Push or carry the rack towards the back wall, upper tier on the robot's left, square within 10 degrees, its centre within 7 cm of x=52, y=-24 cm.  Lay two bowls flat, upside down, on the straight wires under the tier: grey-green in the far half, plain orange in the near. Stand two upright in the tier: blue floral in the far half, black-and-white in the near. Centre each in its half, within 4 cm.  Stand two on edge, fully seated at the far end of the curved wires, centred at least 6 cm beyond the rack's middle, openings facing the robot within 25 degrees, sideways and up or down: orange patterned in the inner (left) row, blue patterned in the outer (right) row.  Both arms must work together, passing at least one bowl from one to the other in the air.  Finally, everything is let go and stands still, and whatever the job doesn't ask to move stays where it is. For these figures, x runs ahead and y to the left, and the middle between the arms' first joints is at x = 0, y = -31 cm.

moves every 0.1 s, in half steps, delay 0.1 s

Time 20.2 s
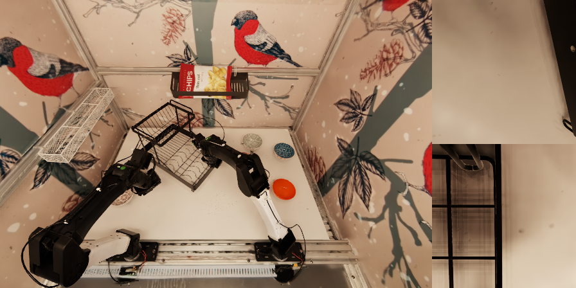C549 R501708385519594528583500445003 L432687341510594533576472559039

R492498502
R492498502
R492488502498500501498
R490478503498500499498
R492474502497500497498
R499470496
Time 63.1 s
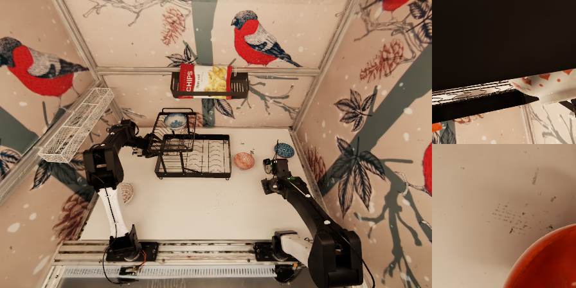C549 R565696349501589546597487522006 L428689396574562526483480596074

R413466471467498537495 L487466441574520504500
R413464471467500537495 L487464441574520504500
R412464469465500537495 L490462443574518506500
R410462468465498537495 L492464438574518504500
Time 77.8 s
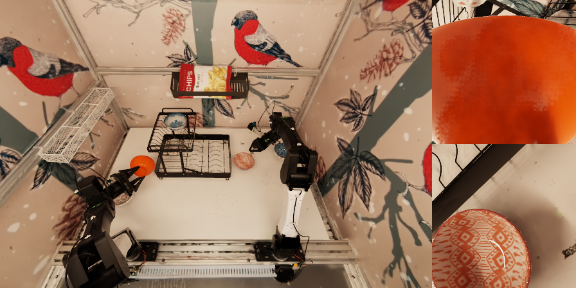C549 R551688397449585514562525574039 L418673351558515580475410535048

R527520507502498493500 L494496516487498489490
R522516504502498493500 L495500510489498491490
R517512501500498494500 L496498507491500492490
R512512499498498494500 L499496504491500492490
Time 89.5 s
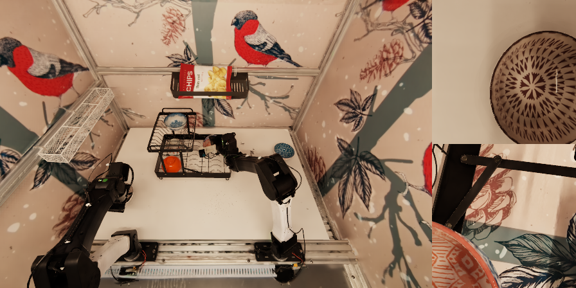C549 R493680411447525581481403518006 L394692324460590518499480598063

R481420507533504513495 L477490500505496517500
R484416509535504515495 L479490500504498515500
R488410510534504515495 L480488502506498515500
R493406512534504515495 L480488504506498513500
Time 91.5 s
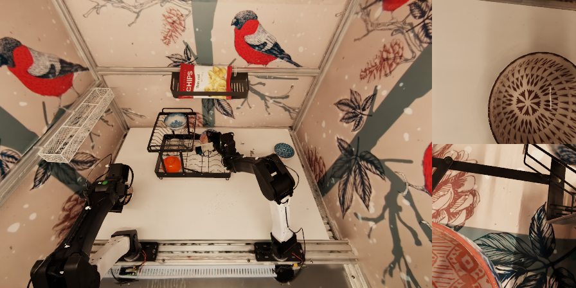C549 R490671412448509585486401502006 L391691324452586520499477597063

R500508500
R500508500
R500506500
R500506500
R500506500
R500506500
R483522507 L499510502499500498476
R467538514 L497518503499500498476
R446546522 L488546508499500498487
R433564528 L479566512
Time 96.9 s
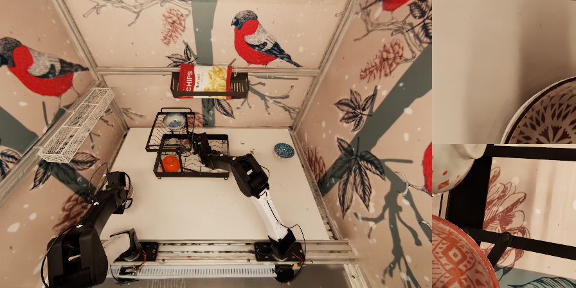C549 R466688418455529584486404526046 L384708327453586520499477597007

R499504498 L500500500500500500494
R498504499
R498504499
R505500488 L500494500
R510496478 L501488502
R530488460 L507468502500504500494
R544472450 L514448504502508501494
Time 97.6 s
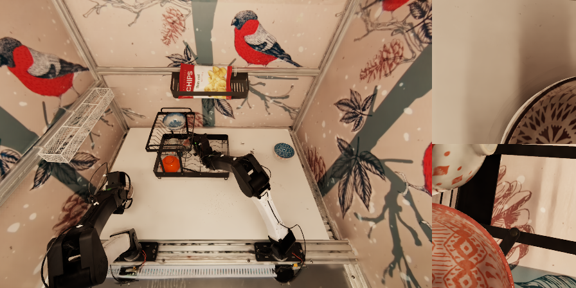C549 R468690415456532584484405528046 L384708327453586519499478597007

R535468461504498505500 L512448507502508501494
R541462476504502507500 L524430518509516504494
R552470485502504508500 L534418524510524505494
R560486485497504505500 L538414524512526505494
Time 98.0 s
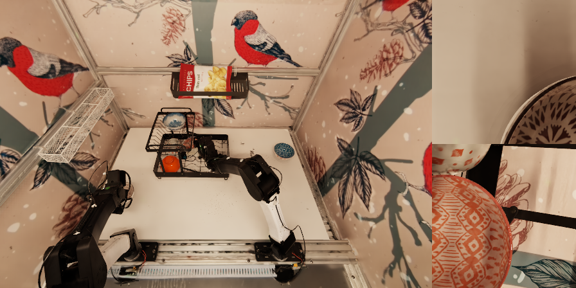C549 R475686408456532584484405528046 L387703326454587520505480598006

R569490488490512507500 L536406525512530507494
R567488487486516508500 L536406523510530505494
R560496483482518509500 L533412522510530505494
R562506484477520507500 L530406525512532505494
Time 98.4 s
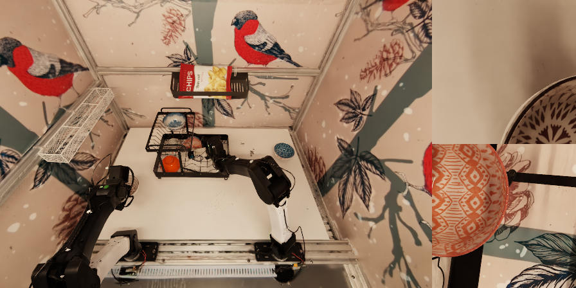C549 R486682405460534585487406531046 L394692329457585531521477595006

R567520487473524506500 L528402525512534505494
R566530489470524503500 L527404528512532505494
R571532492470526503500 L526400532512534505494
R575530493468526503500 L524398533512536505494
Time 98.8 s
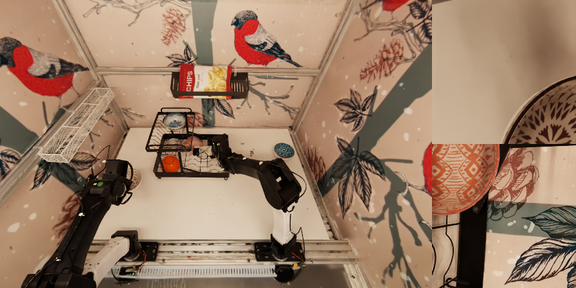C549 R495679403467540586494408540046 L397680332461583539536475590006

R573530493470526503500 L522402531511534503494
R576528495470526503500 L523400535511536503494
R574528495470526503500 L521398536511538503494
R572526498470524503500 L521398538513538502494
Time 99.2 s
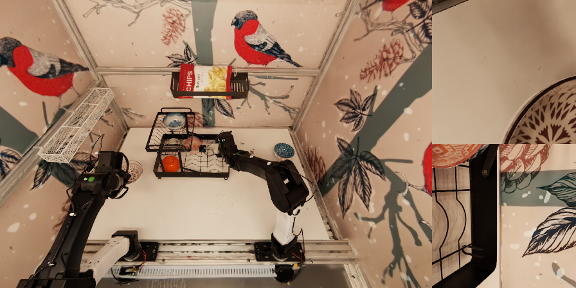C549 R507680403477550584501414551046 L401666336468582547553474581006

R572520498470526504500 L518394541516538504494
R571512500473526506500 L520392542516540504494
R566508498473524508500 L520394542514540504494
R568510497473524506500 L521392544516542504494
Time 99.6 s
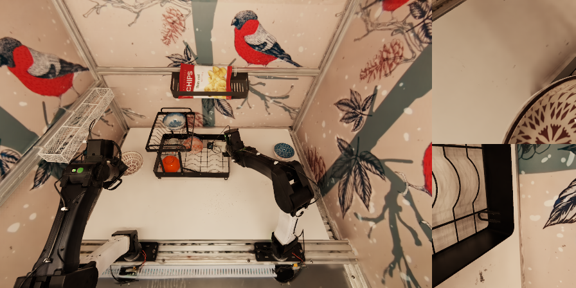C549 R518681403486558580508420560046 L402655341475581553565474572006

R567514495473526506500 L523394545516544504494
R560516493473524506500 L523400545517542501494
R564520490471524506500 L529402550517544501494
R568518491471526506500 L533404555518546503494
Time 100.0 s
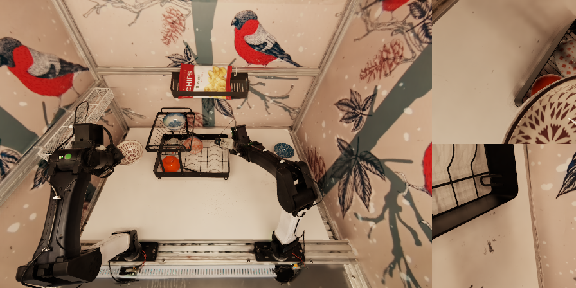C549 R528681404494566575517426566046 L403642347484580558577473558006

R564518490473524506500 L534410553518542503494
R563520488471524506500 L538416560520544503494
R565526486469524507500 L542418565520544503494
R559528487471522506500 L541426561519540501494
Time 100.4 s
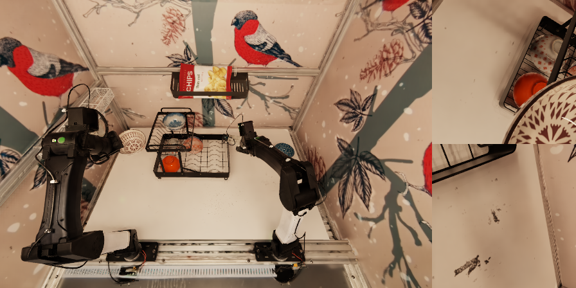C549 R539680403502572569527433569046 L407633355494579561587474542006

R563536486469524507500 L545434570519542501494
R562544484465524508500 L550442573520544503494
R556546486464522506500 L552446570519542501494
R558552485462524507500 L557456575520544503494
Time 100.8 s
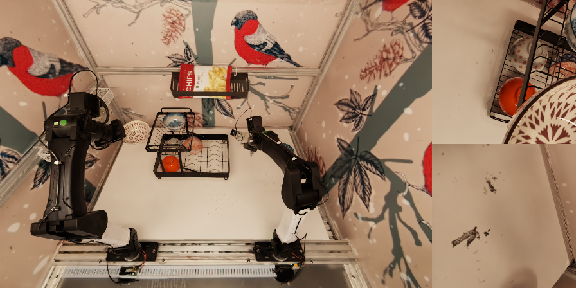C549 R550678403507577563537439570046 L410628365503578562593475526006

R561558480460524507500 L560462576520544503494
R556558478462522507500 L558464571520542503494
R562558476462524507500 L559472575520544503494
R564556475460526507500 L561480574518546503494
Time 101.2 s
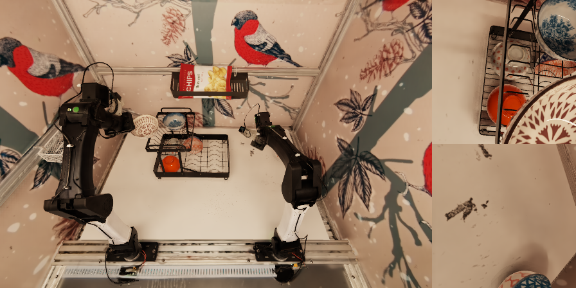C549 R561680403512583554547447571046 L416629376513578561597477509006

R556554478462522507500 L558480564517542501494
R566554475460526507500 L565490560517546501494
R568558468459526510500 L567496553515548502494
R556556469463524509500 L560486541517542501494
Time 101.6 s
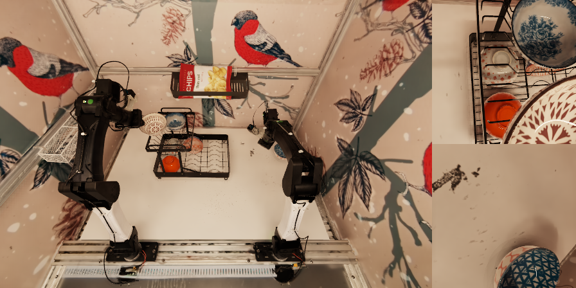C549 R571681403516588544556455569046 L423633386521580557598480491006

R551556467463522509500 L558484533518540499494
R541554467463520509500 L552484520516536499494
R539552470465518508500 L551480517516534497494
R535552469467516508500 L549484519514532498494
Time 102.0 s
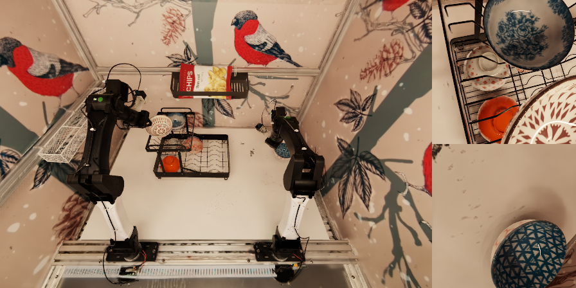C549 R581682402519592535564462566046 L428637390528581552595483475006

R524552468469514507500 L542482517513526496494
R516550470471512508500 L536478510513522494494
R511548474473510508500 L535472505515520494494
R514546475475510507500 L535472505514518492494
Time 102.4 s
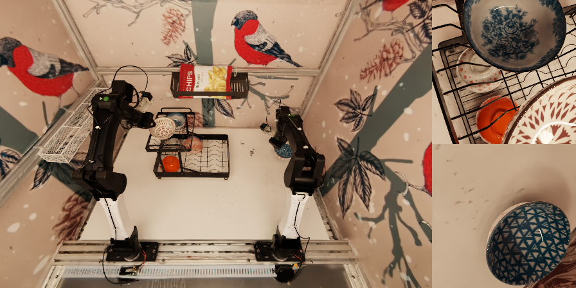C549 R586683400520594528569466564046 L431640391531582549593485466006

R516546475475510507500 L537474504512518492494
R514548475475510507500 L537478504510518493494
R514548475475510507500 L537480504510518493494
R508548477475508507500 L533480505510516493494
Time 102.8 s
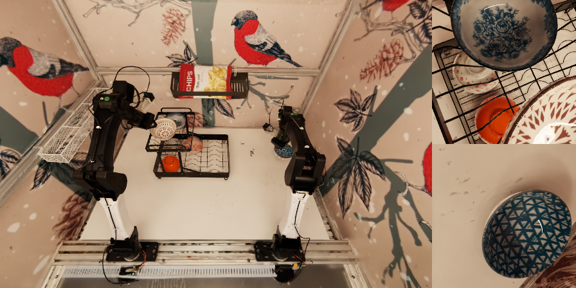C549 R589683399520595525571468563046 L432641391532582547591486461006

R502546479477506507500 L529474506512512492494
R498544480479504506500 L527474507512510490494
R496544480481504506500 L527474507510510491494
R496544480481504506500 L527474507510508491494
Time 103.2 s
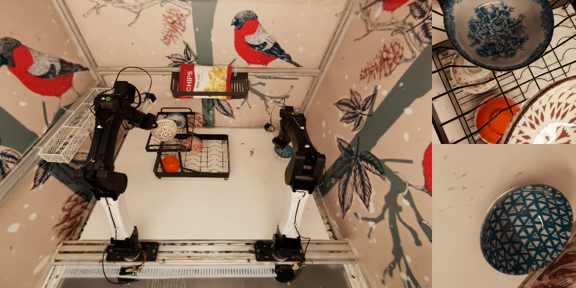C549 R590683399520595523572470562046 L433641391533582547590487459006

R496544480481504506500 L527472507510508491494
R497538482483504505500 L523472506510506491494
R498524486489502505500 L516476506510504493494
R498508492495502504500 L507486504507502494494
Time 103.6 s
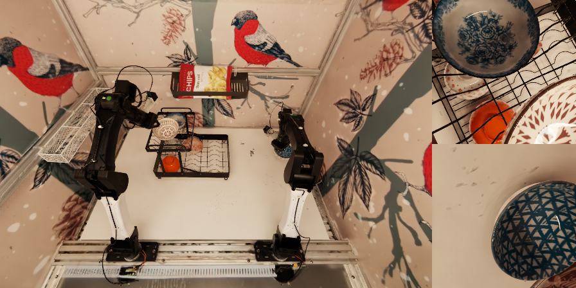C549 R590689397518597516574475563046 L435639391537580547589485456006

R499496498 L501492504
R500496500 L501494502
L498496501
L498496499
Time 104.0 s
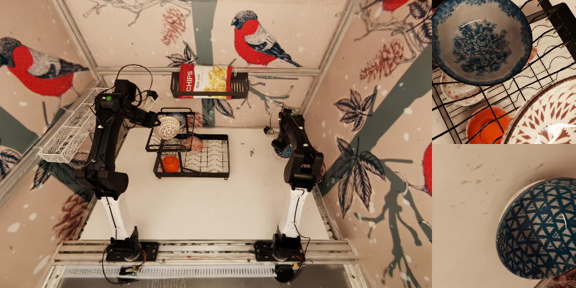C549 R590688397517597515574477563046 L437638392539578548588484455006

L497496497
L497494497
L499494496
L498490494
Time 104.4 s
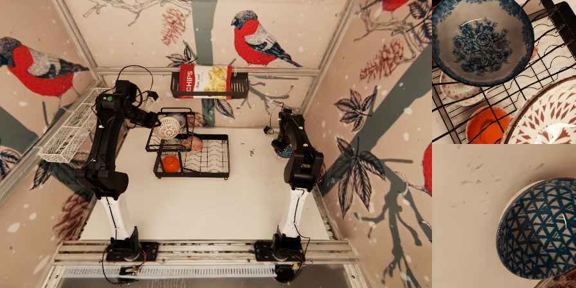C549 R590688397517597515574477563046 L437639392539579548588484455006

L499490496
L499492496
L499496498
hold
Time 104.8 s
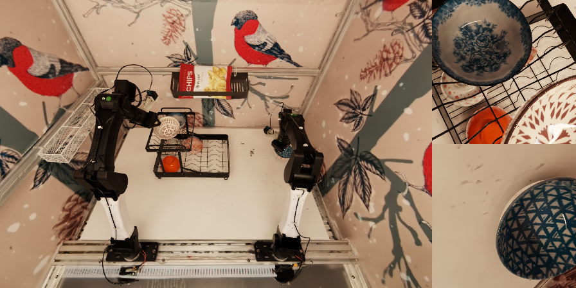C549 R590688397517597515574477563046 L437638392539578549588484455006

hold
R501512502500498500494 L499516504494500502494
R501522502500498500494 L500532506488500501494
R504548507 L501552510482500501494
R506562515 L501570512475500501494
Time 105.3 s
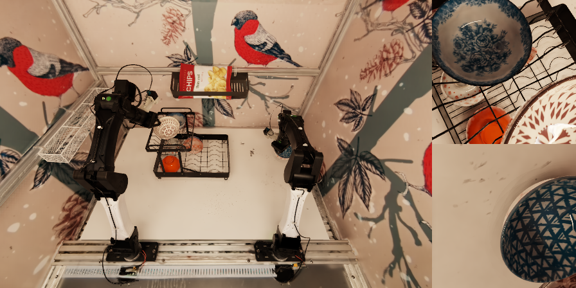C549 R590691396517598513574478563041 L437638392539578549588484455006

R508560521 L502578514473500501494
R509554524506498498500 L501582512473500501494
R508546527508498498500 L500578508475500501494
R507540523506498498500 L502574506477500500494
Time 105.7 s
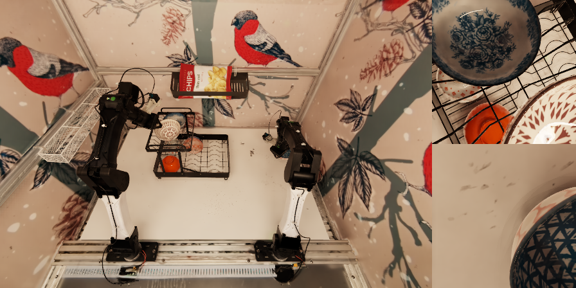C549 R591701396517598512575479563041 L437644393539581544588482456006

R507534519506496498500 L500566508482500501494
R507522517506496498500 L501552510485500500494
R506514513 L501548510488500501494
R504510513 L501548510490500501494
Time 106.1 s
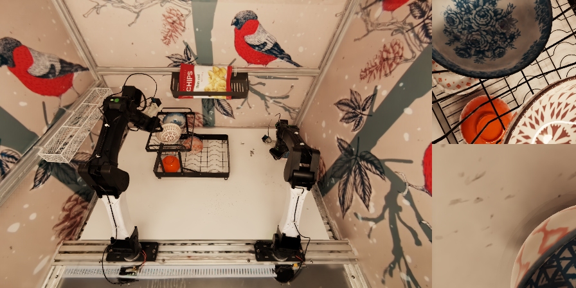C549 R591707397517598513575478563041 L437649393539583539588479457006

R501510512 L501554510488500501494
R502512508 L502550508490500501494
R502510506 L502538506492500500494
R501508504 L501538504494500500494
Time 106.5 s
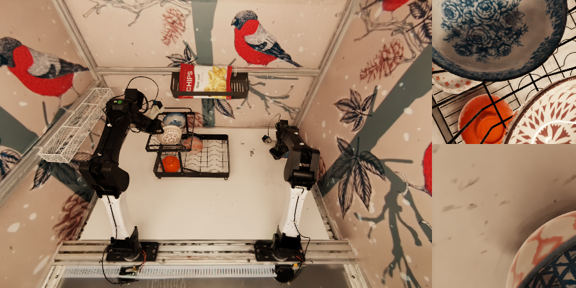C549 R592708398518597514575478562041 L437654394539585537588478458006

R500504506 L501526502
R499504504 L502518499
R499504504 L501504498
R499504504 L501504498
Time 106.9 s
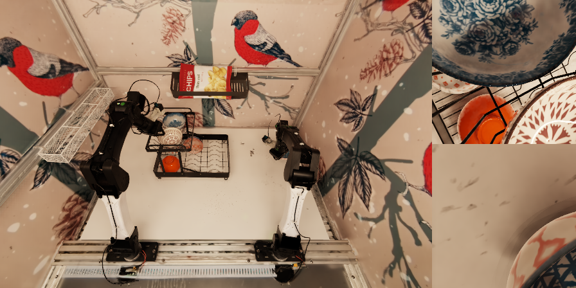C549 R592708398518597514575477563041 L437657395539585536588478458006

R499504504 L500506494
L500506494
L500506494
L501502496
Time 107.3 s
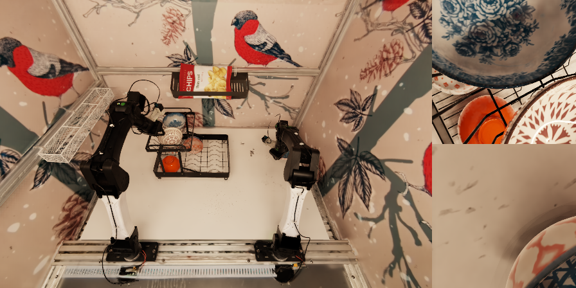C549 R592708399518597515574477563041 L437658395539585536588478458006

L501502496
L501502496
L501502496
L501502496
L501502496
L501502496
hold
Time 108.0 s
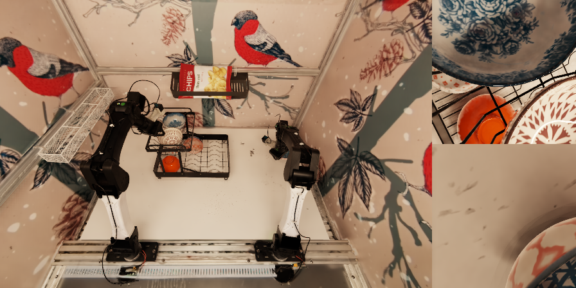C549 R592708399518597515574477563041 L437658394539585535588477458006

hold
hold
R500498500500500500460 L501500498498500501514
R500500500500500500460 L501500498498500501512
R500498500500500500483 L499500498498500501510
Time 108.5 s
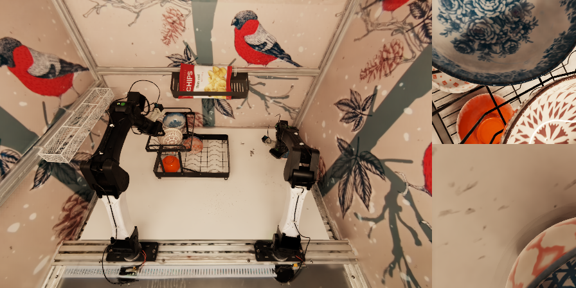C549 R592708399518597515574476563011 L437658394539585535588477458013

R496504495497500503495
R496504495497500503495
R496504495497500503495 L496502501
R494498495 L496502501
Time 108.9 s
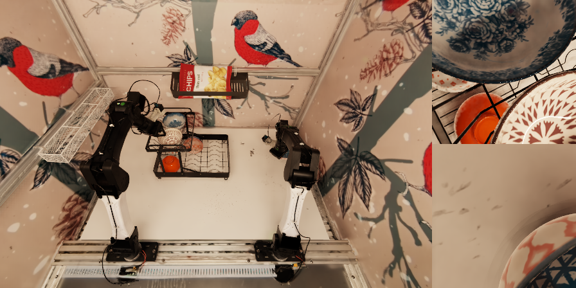C549 R592708400519597516574475563006 L437657394539585535588476458018

R494492495 L495500504
R483470499502506508495 L492496500
R471450502506510513495 L489490499
R451436510514518521495 L488486495
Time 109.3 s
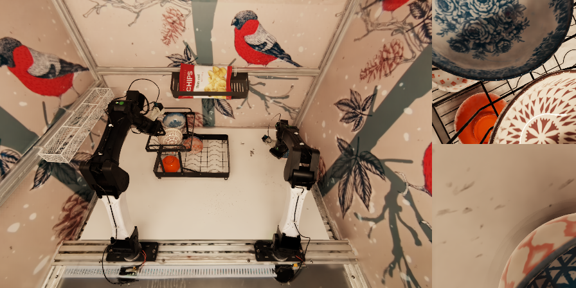C549 R591707399516598514575479563006 L437655393539585536588477458018

R436424516524526526495 L488482493499500502500
R446428522526524519495 L489494497
R434416525532526524496 L489494499498500501500
R432406530536530525496 L490490501500498500500
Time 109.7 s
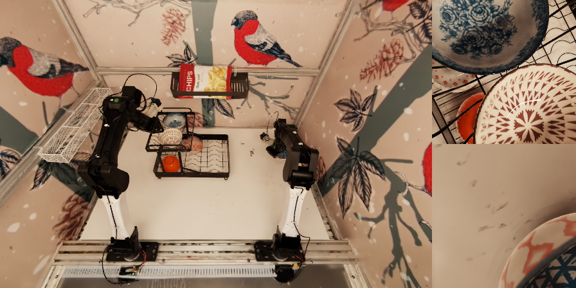C549 R582705398505599515583487555006 L437648391539584538588478457018

R453410530535526519496 L489496505
R449404540541528519496 L493478506504498501500
R446402545543532521496 L497460503508496500500
R454408542540528517496 L497462505508496500500
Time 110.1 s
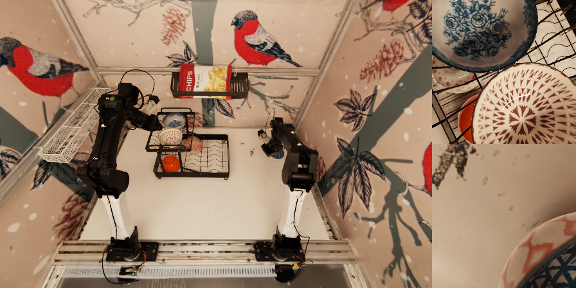C549 R574702398498598520589493545006 L437642391540582542588480457018

R443398548544530523496 L500464500510496497500
R436392554547534526496 L503468497510496497500
R454400549543528521496 L502482501506496498500
R446394551546530524496 L494494493506498500500
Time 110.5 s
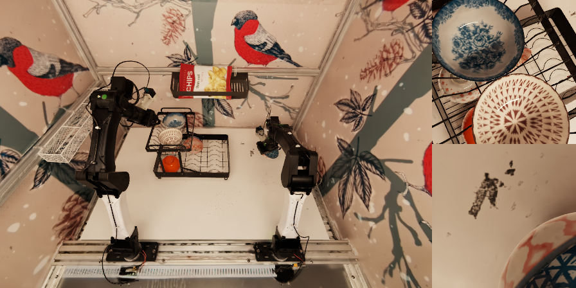C549 R564697400490595529595501531006 L437633390540578549588482457018

R441390555550534527496 L490506486505502503500
R429384556553538533496 L482510472506504505500
R418374561557540538496 L482502472512504507500
R442382558550532529496 L482498489514504504500
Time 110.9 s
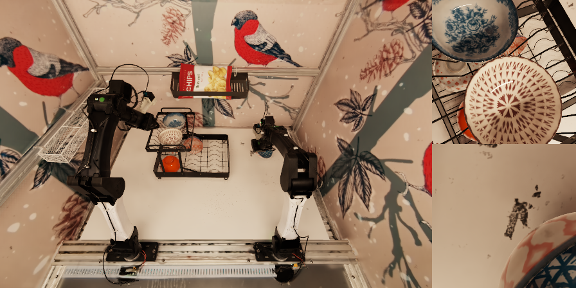C549 R555694401485591538598508519006 L436635383540579547588481457018

R447376561553532531496 L485494498514504504500
R445374562553536533496 L488494508514502504500
R434366559557540538496 L490506509509502504500
R448372557552532529496 L491506513507502502500
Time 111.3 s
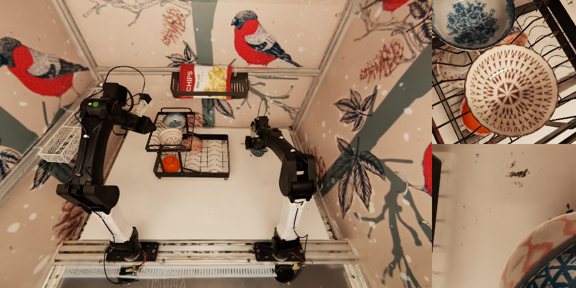C549 R546691404480586548598519506006 L435634379539578549588484456018

R446362559557532531496 L492502517507502502500
R447356561558536535496 L493502519507502502500
R466366554554532528496 L493502519507502502500
R455356555557534531496 L493502519507500502500
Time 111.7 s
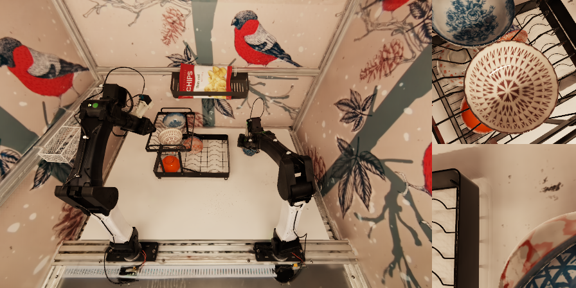C549 R535687406477579557595531496006 L434634379539578550588485455018

R471362552553526524496 L494502516
R463354552557532531496 L497504511
R476360548553526526496 L498504507
R464352548557532531496 L497506503
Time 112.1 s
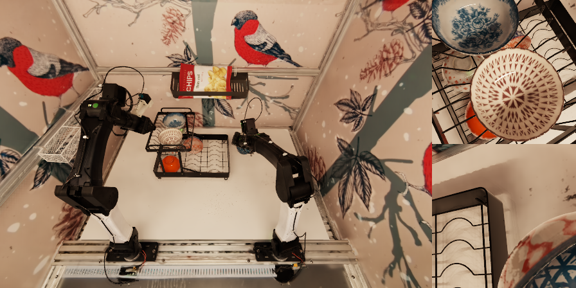C549 R529685408476573564591539489006 L434633381539576552588487454018

R475356545553526526496 L498506501
R487360541550522521496
R477354542554526528496
R484358540551524525496
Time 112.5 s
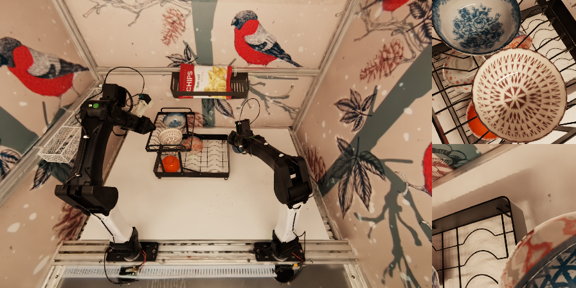C549 R524682410477568570587546484006 L434634381538576552588487455018

R465350539558528533496
R473354537554524528496
R485360535548520524496
R479356537553526531496
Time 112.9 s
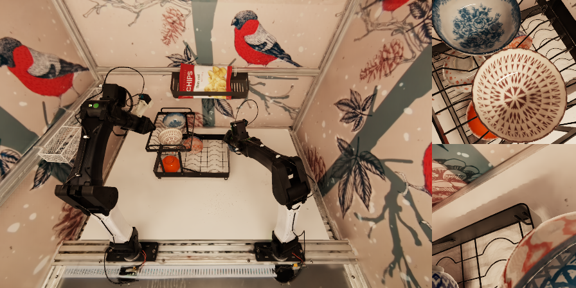C549 R518680410478562575583553481006 L434634381538576552588487455018

R488360537550524527496
R467354539556530536496
R454360536558534544496
R444364537562540549496
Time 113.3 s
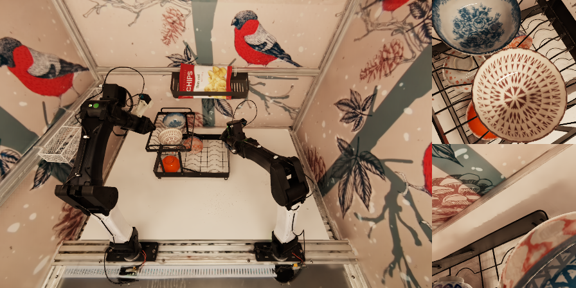C549 R514676412480555581577560479006 L434634381538577552588487455018

R444382537561542553496
R452396537560546556496
R464406535559548560496
R472408533559548562496
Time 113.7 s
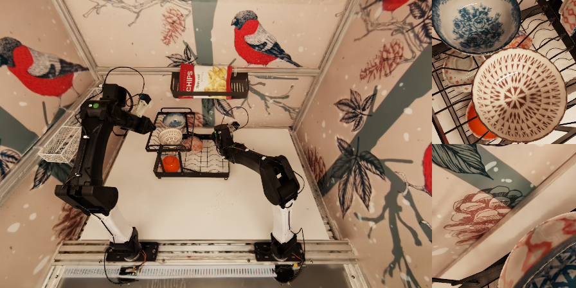C549 R502675414484541590565573478006 L434634381538577552588487455018

R489398528555540553496
R496398524554538551496
R504396522551536548496
R504400520551534548496
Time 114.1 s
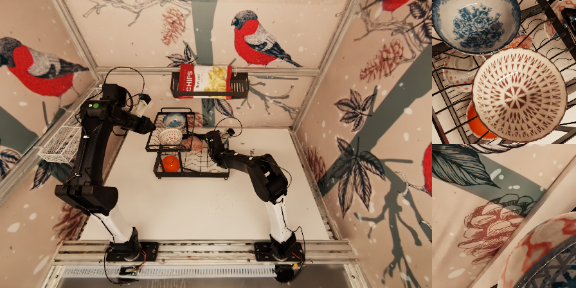C549 R497679416492530595552583478006 L433634381538577552588487455018

R500406515546528545496
R501400512543524540496
R505396511542522538496
R505394511542522536496
